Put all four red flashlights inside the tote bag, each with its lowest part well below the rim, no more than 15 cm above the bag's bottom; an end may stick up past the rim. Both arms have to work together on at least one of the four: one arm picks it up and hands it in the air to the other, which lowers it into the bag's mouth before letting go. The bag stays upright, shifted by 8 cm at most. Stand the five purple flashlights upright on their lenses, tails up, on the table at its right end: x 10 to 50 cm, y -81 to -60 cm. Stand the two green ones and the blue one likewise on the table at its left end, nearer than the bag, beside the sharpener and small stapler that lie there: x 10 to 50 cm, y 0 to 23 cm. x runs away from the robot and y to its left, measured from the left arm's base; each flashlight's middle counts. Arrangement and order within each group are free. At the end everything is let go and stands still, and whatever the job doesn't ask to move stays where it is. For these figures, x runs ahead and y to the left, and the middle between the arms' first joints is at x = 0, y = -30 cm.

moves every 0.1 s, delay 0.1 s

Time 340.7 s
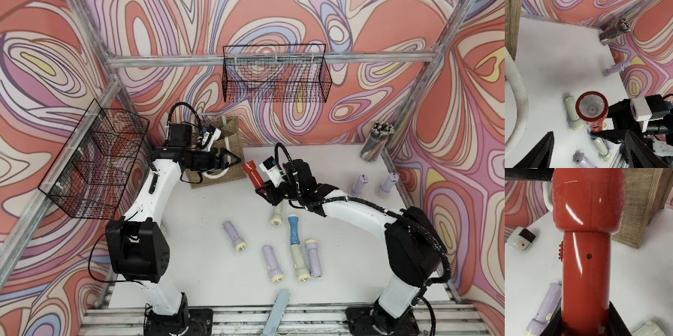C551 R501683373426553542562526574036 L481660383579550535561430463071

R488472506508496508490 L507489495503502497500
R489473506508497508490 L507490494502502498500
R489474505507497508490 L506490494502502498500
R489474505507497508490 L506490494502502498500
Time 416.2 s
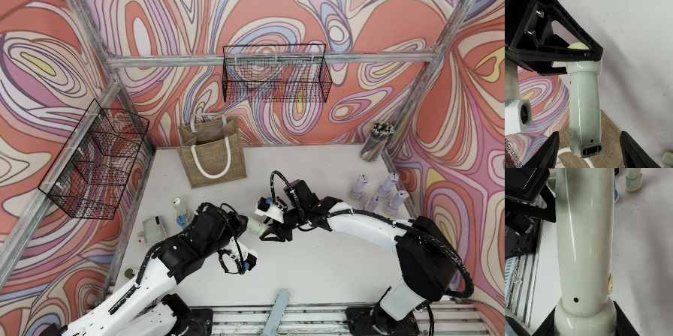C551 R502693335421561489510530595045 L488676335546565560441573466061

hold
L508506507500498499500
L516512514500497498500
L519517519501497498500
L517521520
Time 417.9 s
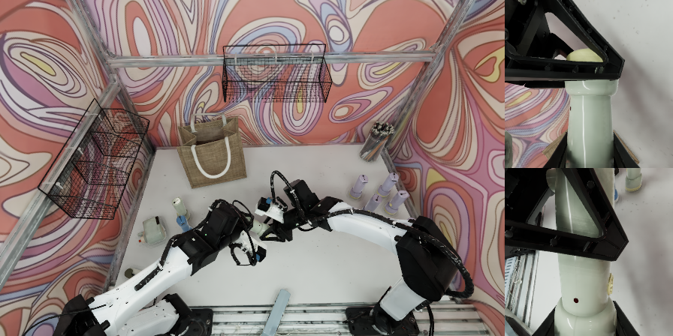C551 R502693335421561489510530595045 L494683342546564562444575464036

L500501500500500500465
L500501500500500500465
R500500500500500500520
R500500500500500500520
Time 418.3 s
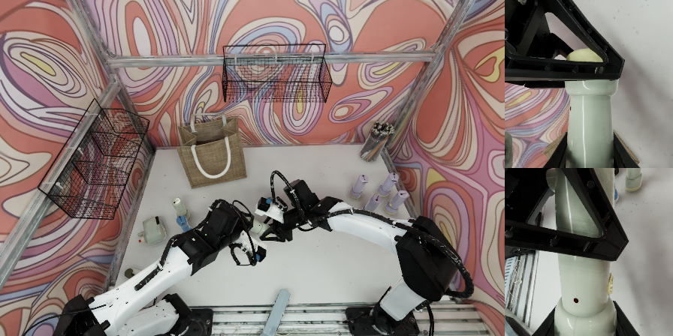C551 R502693335421561489510530595045 L494683342546564562444575464036

R500500500500500500518
L501498500
L501496500
L501496500
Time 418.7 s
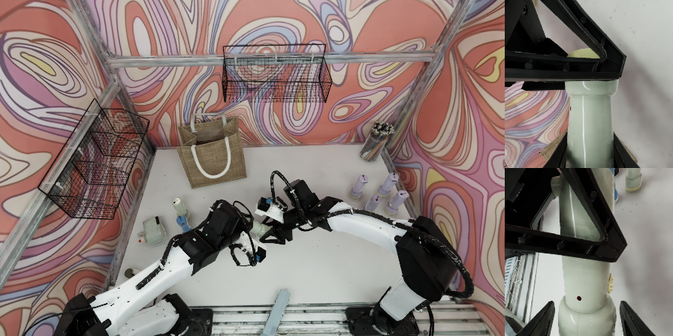C551 R502693335422561489511530595063 L494684342545565562443574463036

R509493501 L500496501
R517486502 L500496501
R525479503 L501496501
R528472500 L501496501
R526470496 L494485493501500500490
R524473492498496500500 L487475485500499501490
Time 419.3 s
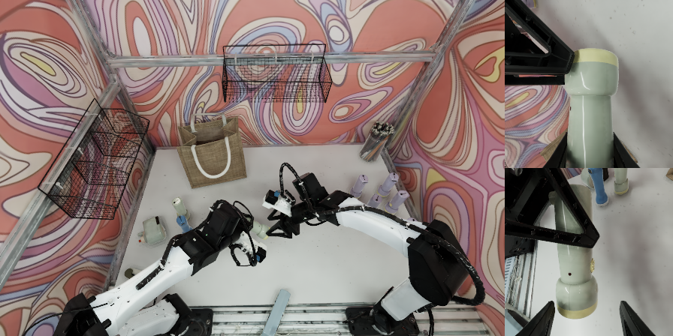C551 R509687339421561494514528595063 L493684342545565562443574463036

R520478489497496499500 L475471479499495507490
R517483488496496499500 L467472479498491513490
R512489488496496500500 L469485484497491514490
R509492489496497500500 L461502488495488519490
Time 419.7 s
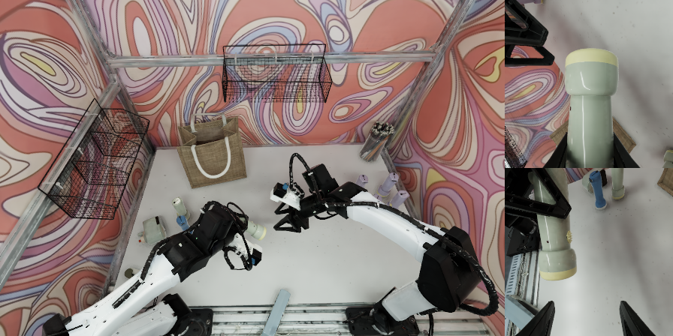C551 R514680340422562494514527595063 L489673337541564565443573464036

R508493489497497500500 L454512491494486523490
R505493490498497501500 L448514493494484525490
R504492492498497501500 L445512495495483525490
R503494493498498502500 L444513497495483526490
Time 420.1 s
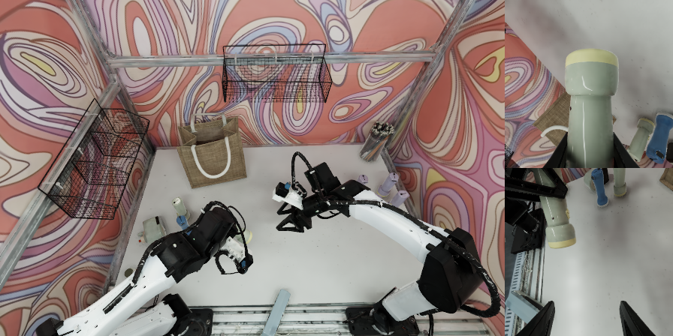C551 R515679339422563492513528595063 L478676334521573565435560453036

R503495493498498502500 L443514498496483526490
R503497493498498501500 L456509499497487520490
R502497492498498501500 L456508498497487520490
R502498493 L453512498496487521490
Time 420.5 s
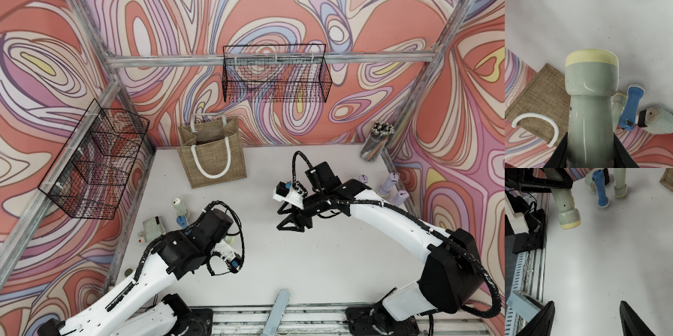C551 R516678338422562492513529595063 L465679334497576564432546443036

R502498495 L459511498496489519490
R501500497 L455514496495488521490
R501501498 L453517495494489523490
R500502499 L457516495494490521490
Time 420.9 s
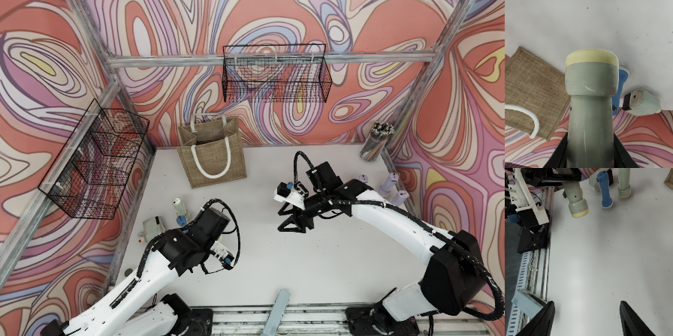C551 R516677337422561490511530595063 L455681335479575562434536434036

L455516494494490522490
L453515495494490523490
L458514495494491521490
L458514496494491522490
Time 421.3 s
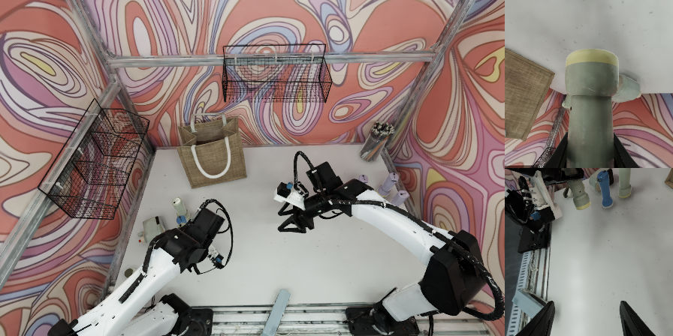C551 R516677337422561490511530595063 L443686334460573556438523425036

L460512497495491521490
L465510497496492519490
L469510497496493518490
L473509497496495516490
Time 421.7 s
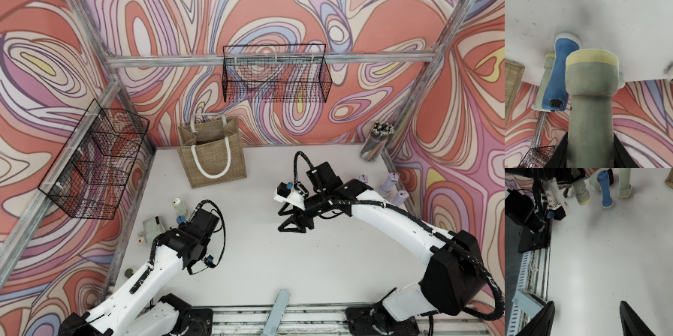C551 R516677337422561490511530595063 L434690334445567550443513419036

L473510496496495515490
L479506496496496513490
L483505497496497512490
L485505497495497511490
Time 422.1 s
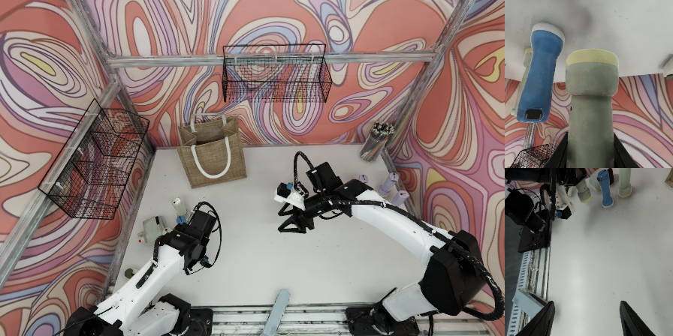C551 R516677337422561490511530595063 L429693335438563547446509417036

L484507494495497511490
L484508493494497511490
L485506493495497510490
L487506494495497509490
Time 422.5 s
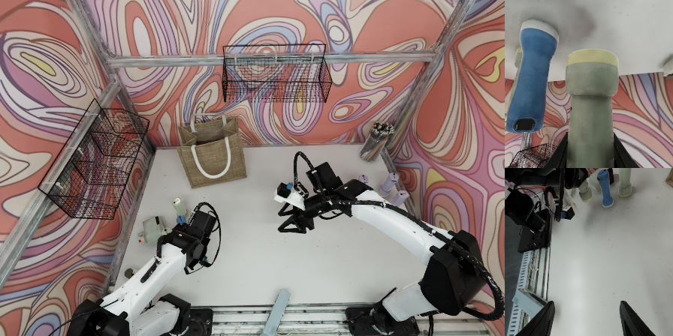C551 R516677337422561490511530595063 L427696335434560545447506415036

L488507494495498509490
L489506493494498509490
L489505492494498508490
L490502492495499508490
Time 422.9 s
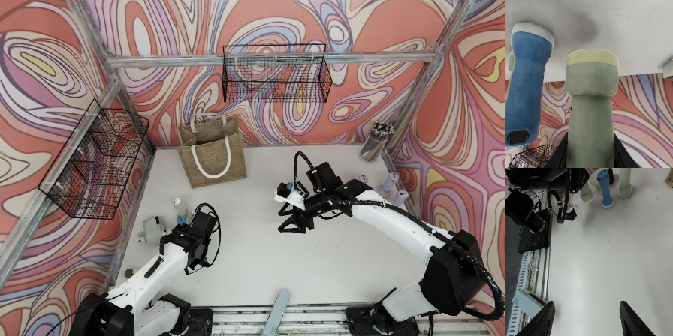C551 R516677337422561490511530595063 L426697335433559544448505415036

L490501492495499507490
L490501492495499507490
L490500492495499507490
L492500493495499506490
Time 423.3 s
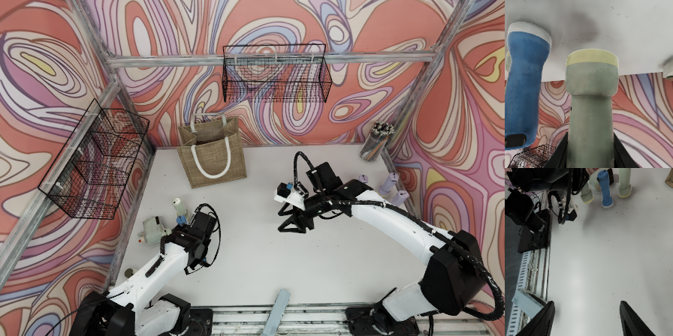C551 R516677337422561490511530595063 L426698335431558544449504414036

L494500494495499505490
L497500496497500503490
L498500497
hold
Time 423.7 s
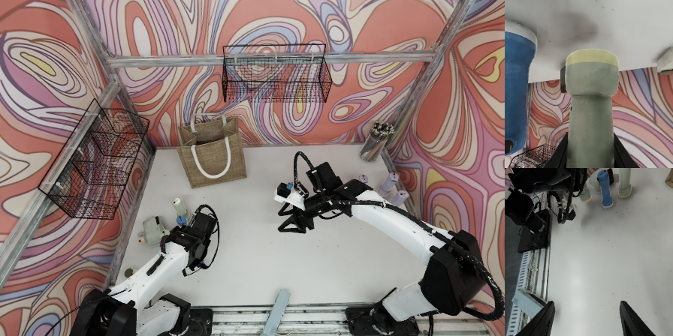C551 R516677337422561490511530595063 L424698334428556542449499414036

hold
hold
hold
hold
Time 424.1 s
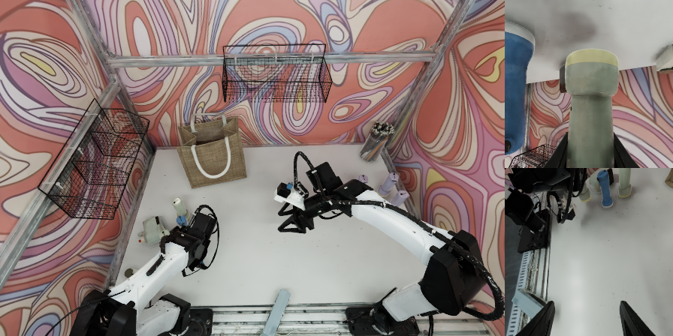C551 R516677337422561490511530595063 L424698334428556542449499414036

hold
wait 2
L501509500499500498490
L502516500499500497490
L503521500498500496490
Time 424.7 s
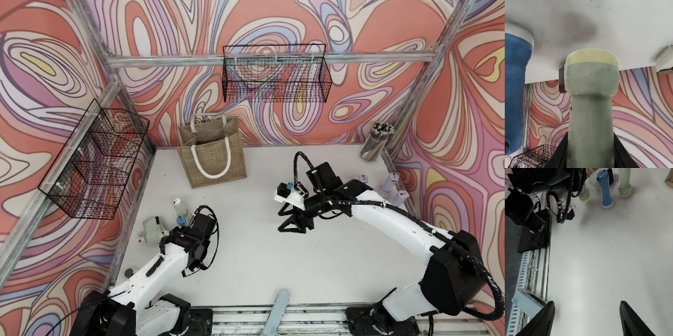C551 R516677337422561490511530595063 L423698333428556541449498414036

L505519502499500496490
L505516505500500496490
L505514505501500496490
L504514504501500496490
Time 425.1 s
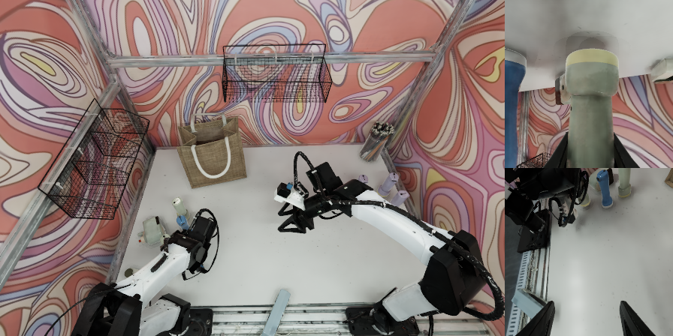C551 R516677337422561490511530595063 L423703332428557540449496414036

L504513504501500496490
L504512504501500497490
L504511504501501497490
L504511503501501497490
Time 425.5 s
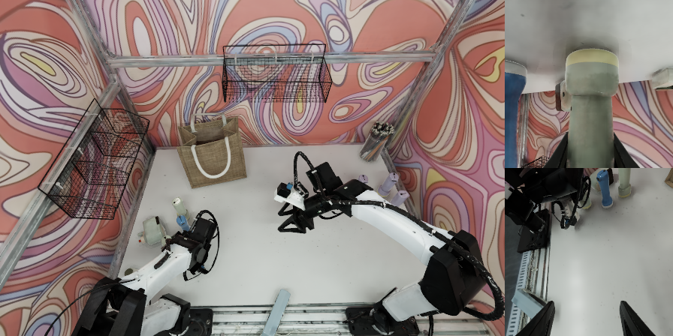C551 R516677337422561490511530595063 L423706333428557540450497414036

L504511502500501497490
L504510501499501497490
L504510500497501497490
L504510499497501497490
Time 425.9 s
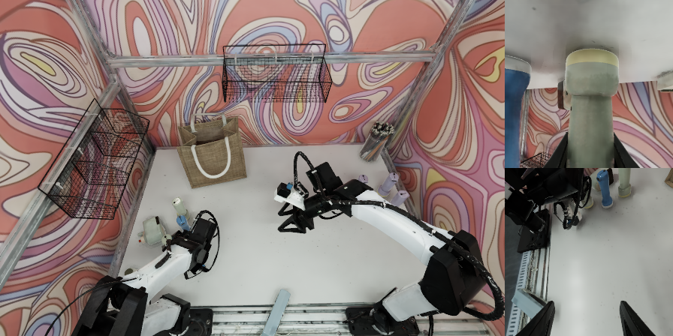C551 R516677337422561490511530595063 L423706334428556542450500413036

L504510499497501497490
L505510498497501496490
L504510498496501496490
L505510498496501496490
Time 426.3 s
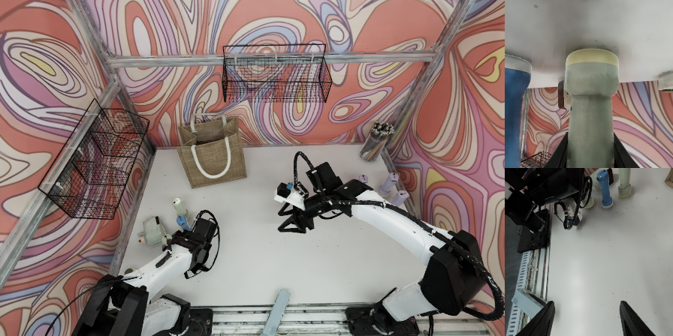C551 R516677337422561490511530595063 L423706334428555542450500413036

L504509498496501497490
L504509497496501497525
L504509497496501496525
L504509497496501496522
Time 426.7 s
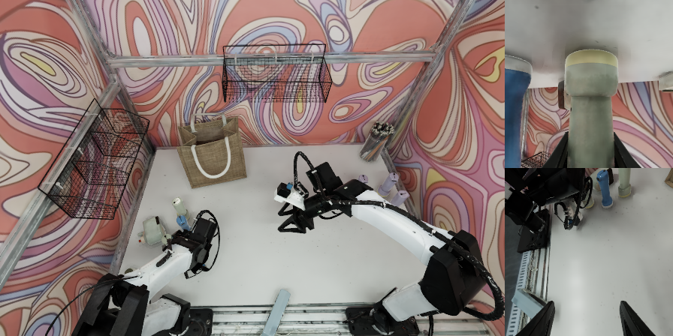C551 R516677337422561490511530595063 L423707334428556541450500413048

L502503499
hold
hold
L505488497
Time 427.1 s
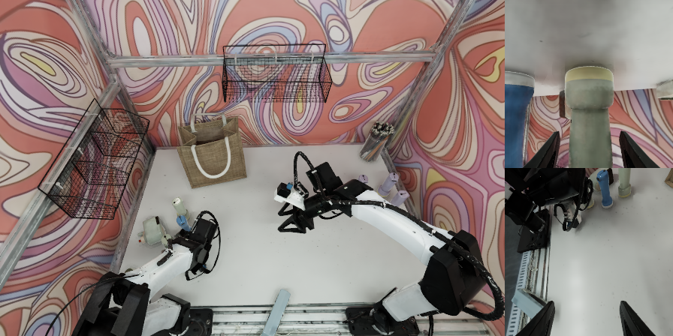C551 R516677337422561490511530595063 L424709333431560540449499414060

L511478494
L515467494
L516460495504499501500
L511461491503498501500
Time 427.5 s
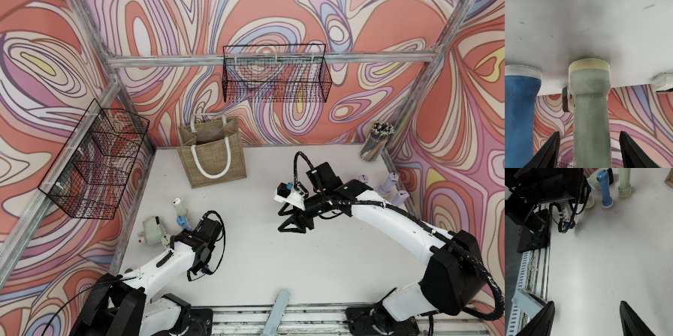C551 R516677337422561490511530595063 L428704332432561540448498415060

L507463488502497503500
L504466489501497503500
L503468491502498503500
L501474494502498503500
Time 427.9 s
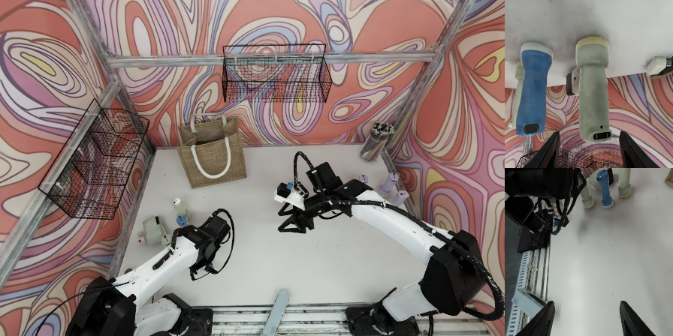C551 R516677337422561490511530595063 L432695330432561540448499414060

L500479496502499503500
L499483498502499502500
L499487500503500502500
L499489502503500501500
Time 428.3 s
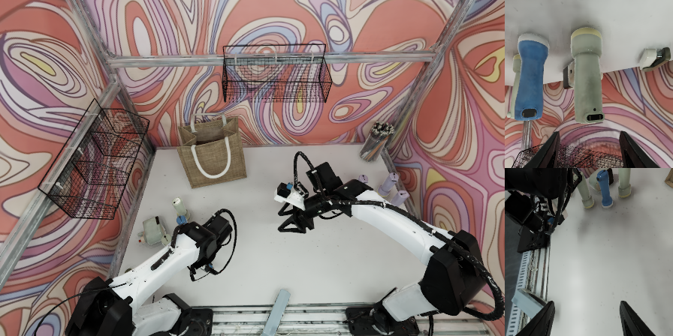C551 R516677337422561490511530595063 L433692328431561538450497414060

L500490503504500501500
L501490503504501501500
L501490503504501501500
L501491503503501501500
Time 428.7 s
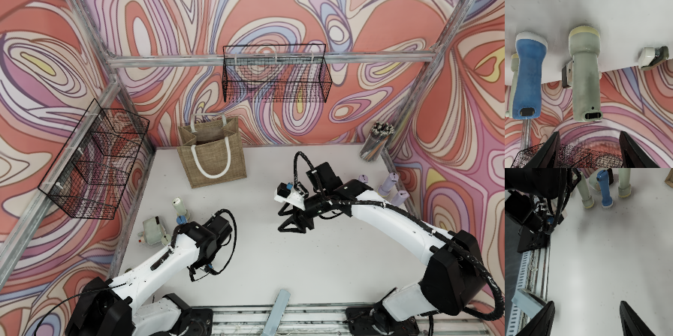C551 R516677337422561490511530595063 L432691328430561538450497413060

L500493503
L500496502
hold
hold
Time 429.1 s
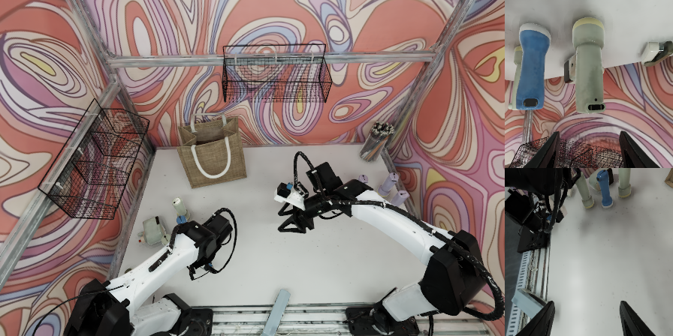C551 R516677337422561490511530595063 L433689329430559540450499414060

hold
hold
hold
hold
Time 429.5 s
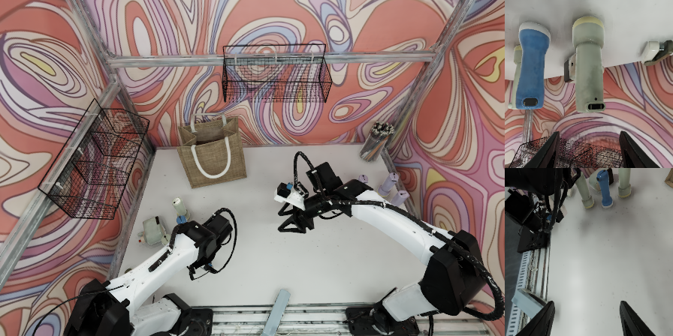C551 R516677337422561490511530595063 L432689329430559540450499414060

hold
hold
hold
hold
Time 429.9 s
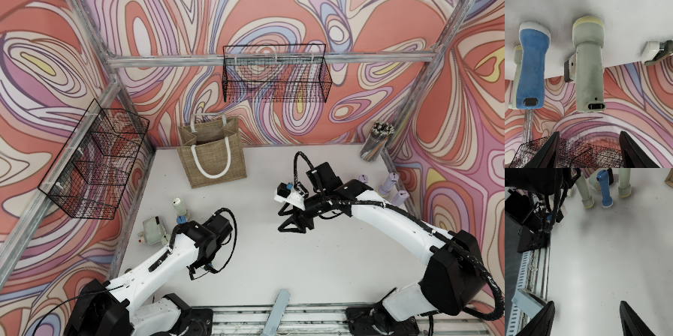C551 R516677337422561490511530595063 L432689329430559540450499414060

hold
hold
hold
hold
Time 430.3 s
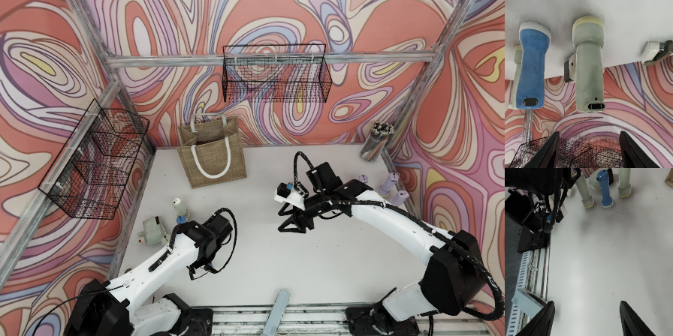C551 R516677337422561490511530595063 L433689329430559540450499414060

done
